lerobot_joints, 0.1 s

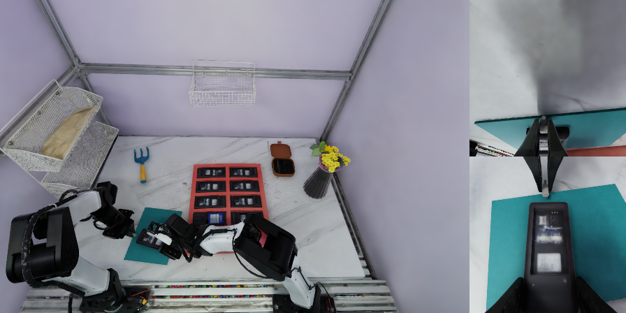R joints 67 120 70 5 -6 -8, 185 185 21, 16 67 -72, 97 -23 0, 55. L joints 16 90 46 -53 12 -61, 213 325 23, -5 -24 -97, 98 -21 0, 9. Camera -98 -54 862, 65 0 -76, 3 -100 3
{"right_j1.pos": 67.2, "right_j2.pos": 120.0, "right_j3.pos": 69.7, "right_j4.pos": 4.8, "right_j5.pos": -6.1, "right_j6.pos": -7.6, "right_grip.pos": 58, "left_j1.pos": 15.9, "left_j2.pos": 89.6, "left_j3.pos": 46.1, "left_j4.pos": -53.0, "left_j5.pos": 11.9, "left_j6.pos": -61.5, "left_grip.pos": 9}

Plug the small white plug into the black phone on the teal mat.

{"right_j1.pos": 67.2, "right_j2.pos": 120.0, "right_j3.pos": 69.7, "right_j4.pos": 4.8, "right_j5.pos": -6.1, "right_j6.pos": -7.6, "right_grip.pos": 43, "left_j1.pos": 14.4, "left_j2.pos": 89.0, "left_j3.pos": 45.5, "left_j4.pos": -52.9, "left_j5.pos": 12.0, "left_j6.pos": -63.0, "left_grip.pos": 0}
